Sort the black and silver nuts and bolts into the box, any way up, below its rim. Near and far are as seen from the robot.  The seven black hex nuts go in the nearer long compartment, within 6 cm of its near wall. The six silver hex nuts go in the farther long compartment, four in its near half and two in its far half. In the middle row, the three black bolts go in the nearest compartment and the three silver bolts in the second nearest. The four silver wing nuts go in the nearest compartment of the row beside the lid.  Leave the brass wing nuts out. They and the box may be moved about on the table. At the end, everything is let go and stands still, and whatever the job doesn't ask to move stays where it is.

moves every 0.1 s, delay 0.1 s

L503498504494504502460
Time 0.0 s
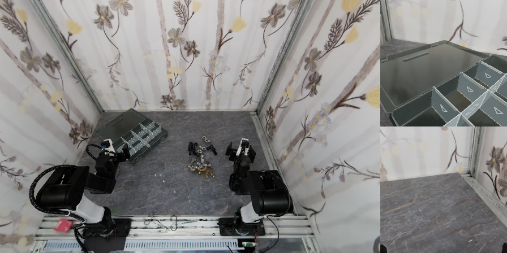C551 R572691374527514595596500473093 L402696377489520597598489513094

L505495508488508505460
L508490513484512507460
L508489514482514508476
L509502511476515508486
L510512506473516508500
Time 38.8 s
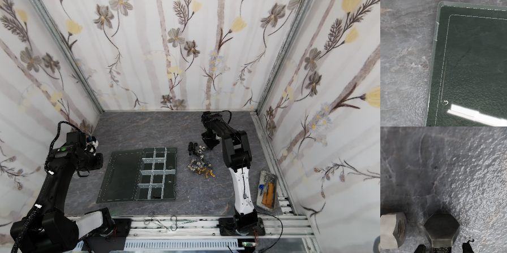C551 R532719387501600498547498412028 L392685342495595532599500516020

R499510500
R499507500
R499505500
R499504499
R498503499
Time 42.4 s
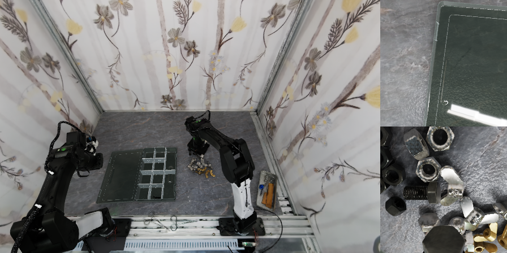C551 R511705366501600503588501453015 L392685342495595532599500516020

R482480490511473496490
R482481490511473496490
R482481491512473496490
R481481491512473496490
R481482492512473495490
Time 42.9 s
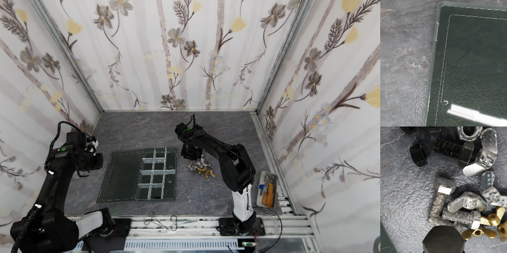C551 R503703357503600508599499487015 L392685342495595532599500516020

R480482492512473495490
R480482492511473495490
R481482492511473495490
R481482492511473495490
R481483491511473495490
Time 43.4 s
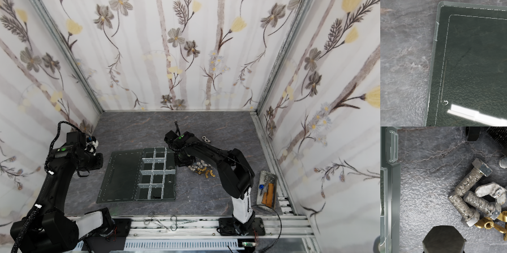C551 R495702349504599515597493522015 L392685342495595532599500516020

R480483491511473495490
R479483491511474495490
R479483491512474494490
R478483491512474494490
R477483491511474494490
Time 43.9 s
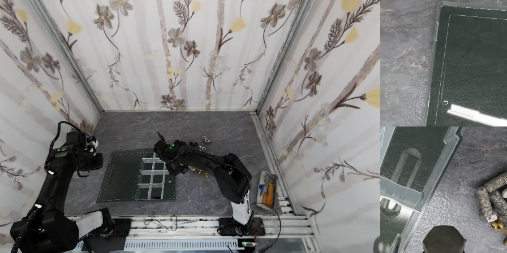C551 R487701341506597521583483553015 L392685342495595532599500516020

R476483491511474494490
R474484491511475494490
R472485490511475494490
R471488489510475493490
R471491488510475491490
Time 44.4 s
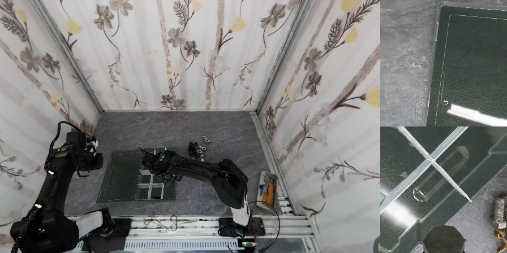C551 R479699333504596529562475575015 L392685342495595532599500516020

R470494486509475490490
R469495485509475490490
R468496483509477490490
R468498483509478490490
R473500487508484493490
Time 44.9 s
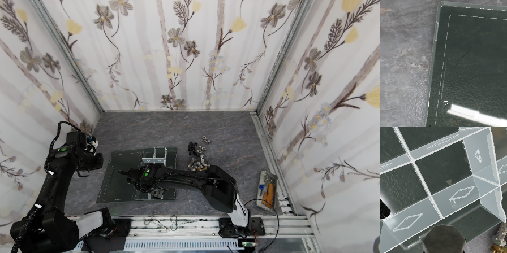C551 R466701322505593535528465589015 L392685342495595532599500516020

R480501492507490495490
R487502500506495498490
R490503504506498499490
R492504507506499501490
R493507507506499501490
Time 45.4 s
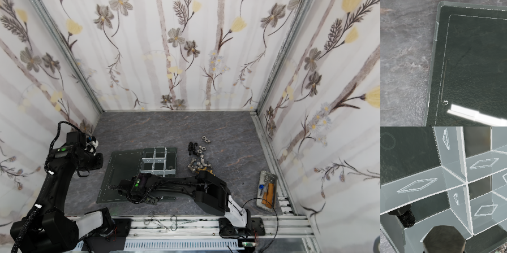C551 R462705318506593537518462591015 L392685342495595532599500516020

R494512507505500501490
R495515507505500501490
R494511507505500501490
R494511508505500501490
R493509509505500501490
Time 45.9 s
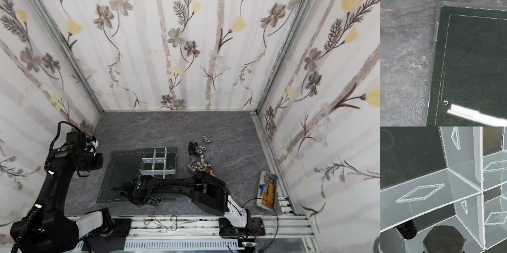C551 R463710319506592538518462591015 L392685342495595532599500516020

R494509509505500501490
R495509509505500501490
R496509510505500501490
R495508510505500501490
R495507510504500501490
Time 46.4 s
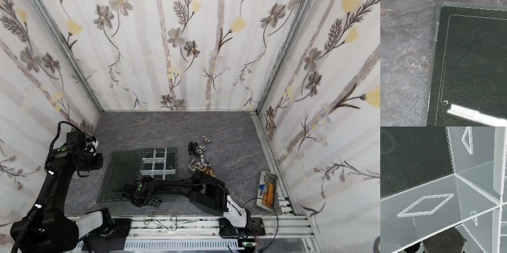C551 R463714319505592538518462591015 L392685342495595532599500516020

R495505509504500500490
R496503509504500499490
R497502508504500499490
R497500508504500500490
R498499508504500500490
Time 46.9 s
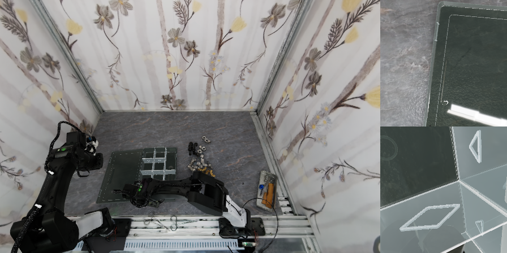C551 R462715319504592538517461591015 L392685342495595532599500516020

R498499508504500500490
R498499508504501500490
R498500506503501500490
R498499504
R498498503
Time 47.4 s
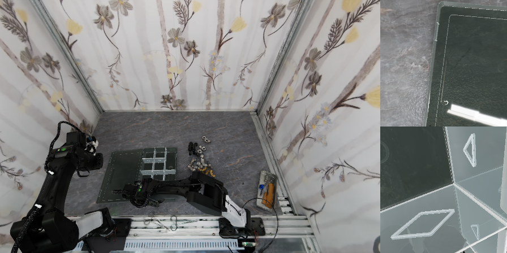C551 R462716320505591541517458589015 L392685342495595532599500516020

R499497502
R499497501
R498497500
R498498499
R499498499
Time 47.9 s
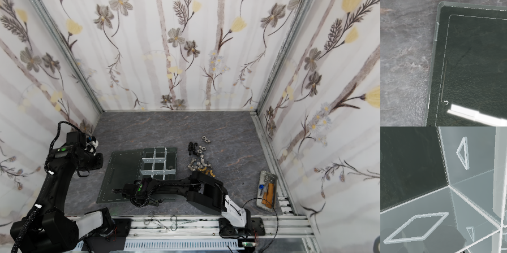C551 R462716321505591542517458589015 L392685342495595532599500516020

hold
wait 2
R500500499500500500514
R500500499500500500505
hold
hold
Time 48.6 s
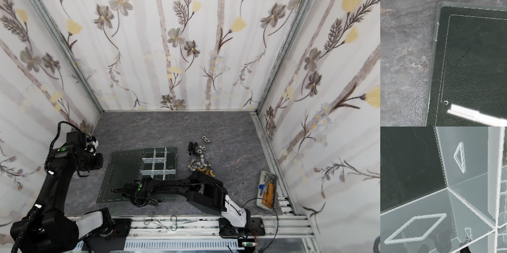C551 R461715321504591542517458589020 L392685342495595532599500516020

hold
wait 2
R500489496
R501477493
R500463494
R500454495
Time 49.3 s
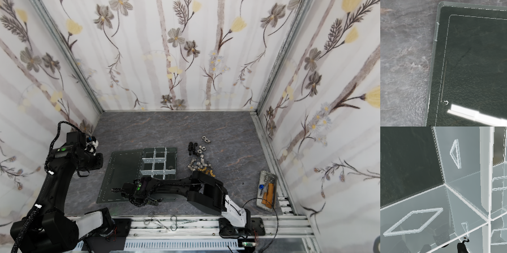C551 R461713321505591542517458589020 L392685342495595532599500516020

R506454502499503502500
R513456509499506503500
R521465519498512506500
R525472528497518509500
R526479532496523512500
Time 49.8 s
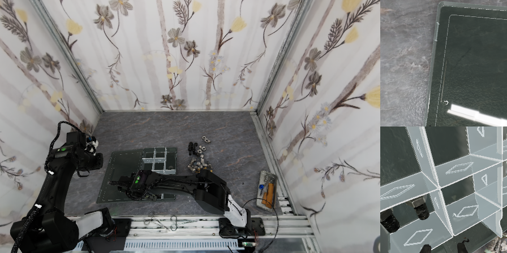C551 R464699326506591542527458587020 L392685342495595532599500516020

R525486528495524512500
R522492522494524512500
R519495519494524513500
R518496519494525513500
R517494519495525514500
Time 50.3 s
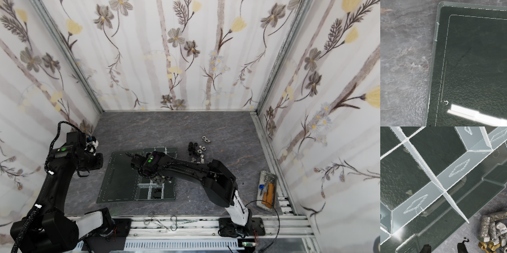C551 R473697338508593537555465576020 L392685342495595532599500516020

R514493520495526514500
R513493519496526514500
R512494518496526514500
R511493518496526514500
R510493519496526514500
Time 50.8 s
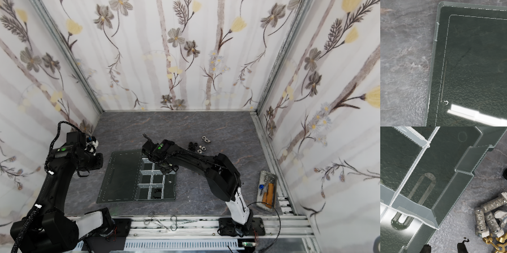C551 R481698348510595529582476551020 L392685342495595532599500516020

R510493520497526514500
R509493520497526514500
R508494520497527513500
R507495520497527512500
R508498520496527511500
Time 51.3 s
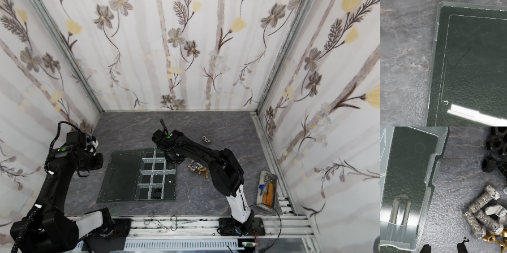C551 R487696357506597525597488520020 L392685342495595532599500516020

R510504519494527510500
R512508518493527508500
R511508519493527508500
R511506519494527508500
R511505519494527508500
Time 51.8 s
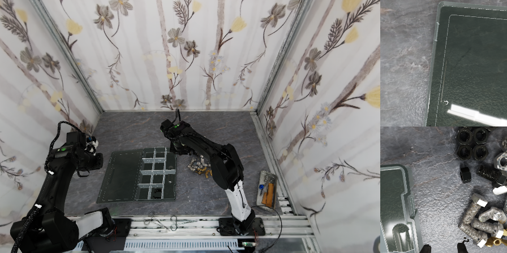C551 R493697367505598519599497486020 L392685342495595532599500516020

R512506519494527507500
R512507519494527507500
R513508519494527506500
R514508520494527506500
R515508521494527506500
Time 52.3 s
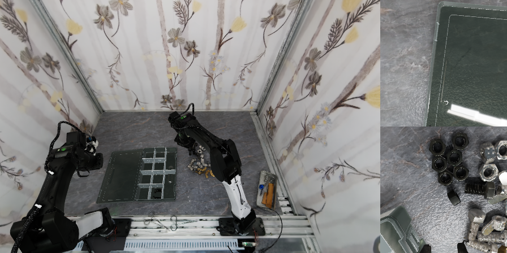C551 R499698377504599515588503453020 L392685342495595532599500516020

R516509522494528506500
R517511522493528505500
R515512520493526504500
R514513516493522504500
R512512510493518503500
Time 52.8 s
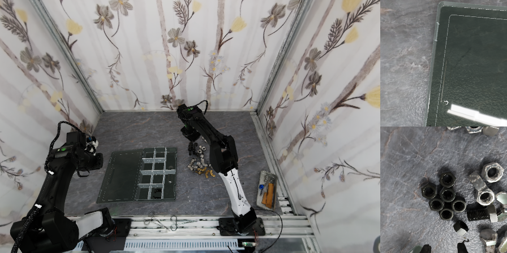C551 R505700388503599511570506428020 L392685342495595532599500516020

R508509504494513502500
R505508503495510502500
R504509501495508502500
R504511501495507502500
R504512502496507502500
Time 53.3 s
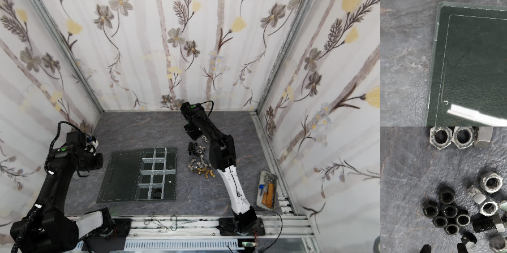C551 R508702392503600508558505418020 L392685342495595532599500516020

R504512503496507502500
R503510503496506502500
R503510504497506502500
R503509501496504502500
R502507498496503501500
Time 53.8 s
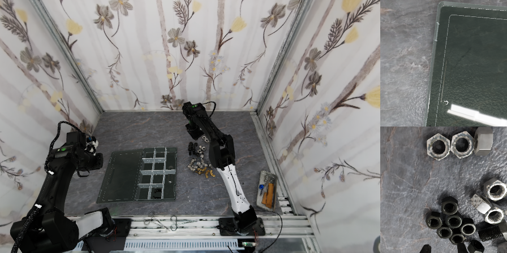C551 R510705395503600507551504414020 L392685342495595532599500516020

R500506497497502501500
R500505496497501501500
R500505496497501501500
R500505496497500501500
R500505496497500501500
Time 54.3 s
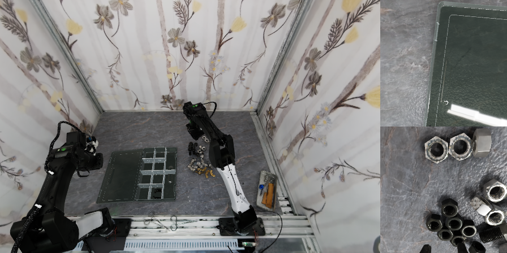C551 R510705395503600506550504413020 L392685342495595532599500516020

R500505497
R501505497
R501505498
R501504499
hold
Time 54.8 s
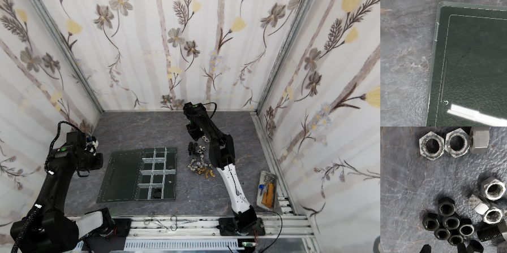C551 R510706394502600503550502413020 L392685342495595532599500516020

hold
hold
hold
R501507501500501501512
R502514501499501502512
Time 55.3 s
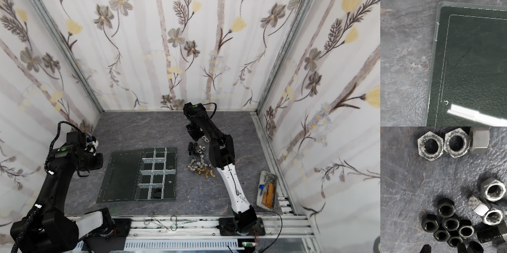C551 R510707394502600503550501413025 L392685342495595532599500516020

R502516502500502503507
R499510506502502504500
R497503509504501505500
R495497510506501505500
R495496508505501504500
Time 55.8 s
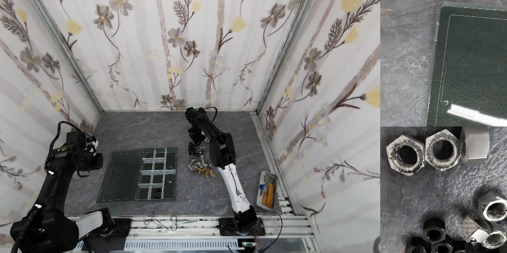C551 R512717392501600497548497412031 L392685342495595532599500516020

R496495507505500503500
R495492508506500503500
R496494507505500502500
R497493506505500502500
R497491506504500502500
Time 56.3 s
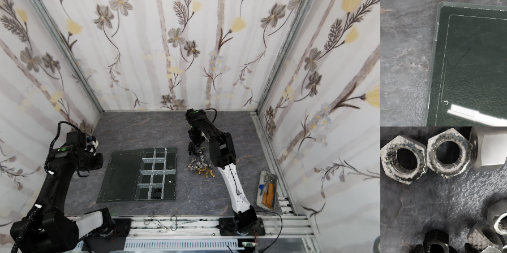C551 R512719393500600498548498412032 L392685342495595532599500516020

R497491505504500502500
R497488506504500502500
R497488505504500502500
R497488505504500502500
R497488505504500502500
R498488505504500502500
R498488504504500501500
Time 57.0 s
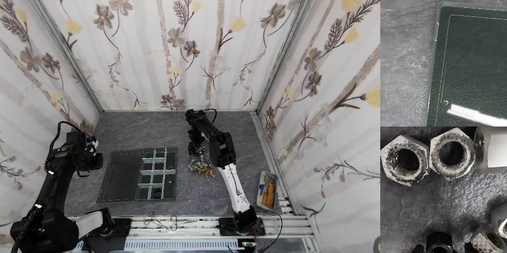C551 R511720393500600499548499412032 L392685342495595532599500516020

R498489503503500501500
R499490502
R500494501
hold
hold
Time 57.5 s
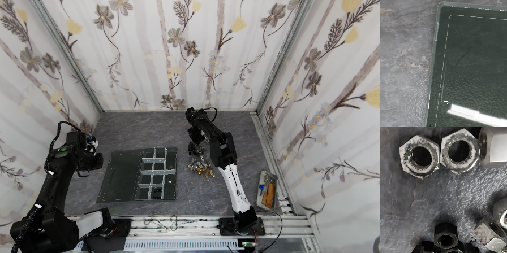C551 R511717394498600502548502412032 L392685342495595532599500516020

hold
R500503500
R500507500
R500509500
R500512500
R500510500
R500511500
R500513500
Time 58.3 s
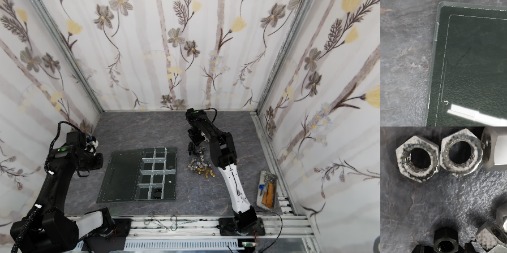C551 R511719395498600502548503412032 L392685342495595532599500516020

R500512499
R500508500
R500506500
R500505500
R500506499
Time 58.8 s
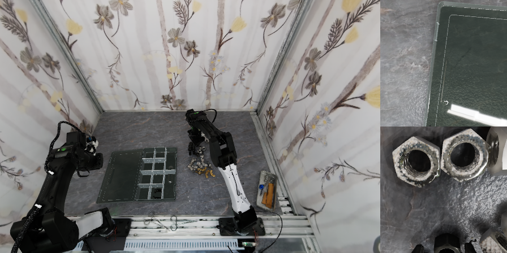C551 R511721395498600502548503412032 L392685342495595532599500516020

R500505499
R500505499
R500504499
R500503499
R500503499
R500503499
R500503499
R501503499
R501503499
R501503499
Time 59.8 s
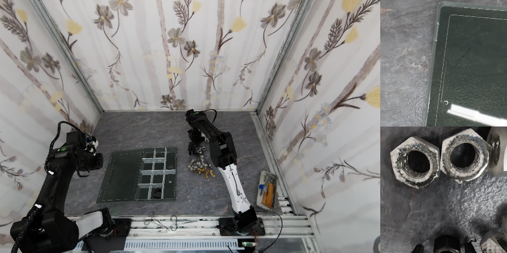C551 R511721394498600502547503412032 L392685342495595532599500516020

hold
hold
R500501500500500500468
R500502500500500500468
R500501500500500500480
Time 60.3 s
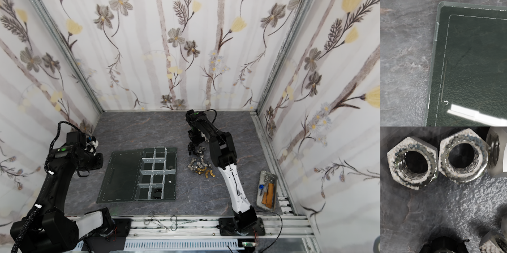C551 R511721394498600502547502412020 L392685342495595532599500516020

R500501500500500500480
R500501500500500500480
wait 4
R500489499
R500477498
R496466492500495500490
R493456486500490501490
R490457478500482501490
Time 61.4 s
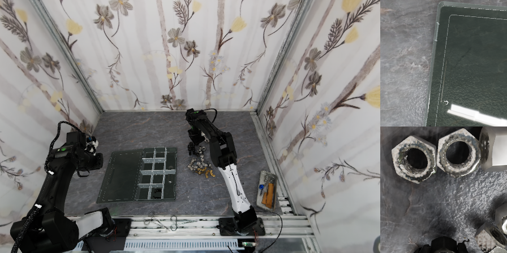C551 R511719394499600501548501412020 L392685342495595532599500516020

R486454473502476502490
R483454472503472504490
R483459471503470504490
R484466474503469504490
R485473474502469504490
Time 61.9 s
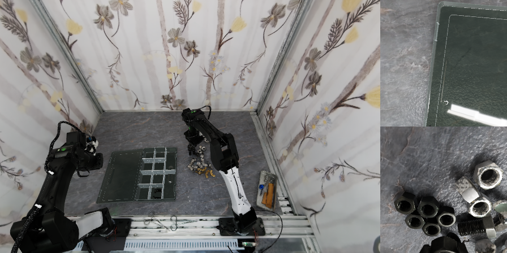C551 R507709383499600499573500431020 L392685342495595532599500516020

R484475476503469505490
R483474478503469506490
R482473480504469507490
R482473481505469507490
R483475479505469507490
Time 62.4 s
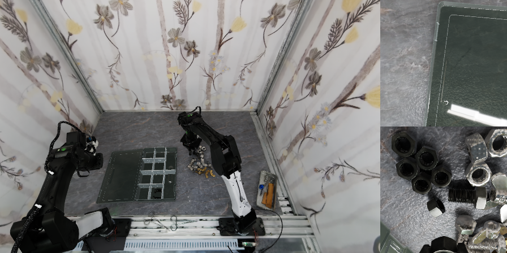C551 R503706373498600497592501461020 L392685342495595532599500516020

R483476479505469507490
R482477480505468508490
R482477481505468508490
R482478481505468508490
R482478481505469508490
